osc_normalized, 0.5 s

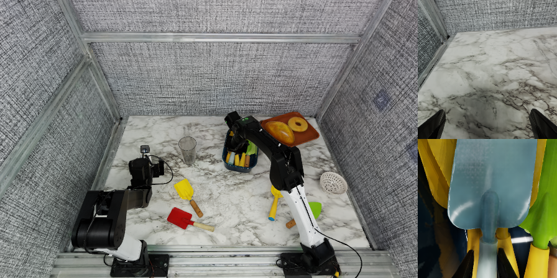R 480 -65 37, 16 9 -98, -25 -96 -13, 25. L 394 325 95, 90 14 -42, 11 -99 -11, 91. Camera -124 66 883, 63 -1 -78, -1 -100 1

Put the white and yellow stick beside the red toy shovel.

[0.003, 0.002, 0.000, 0.002, -0.006, 0.007, 1.00, 0.000, 0.000, 0.000, 0.000, 0.000, 0.000, -1.00]
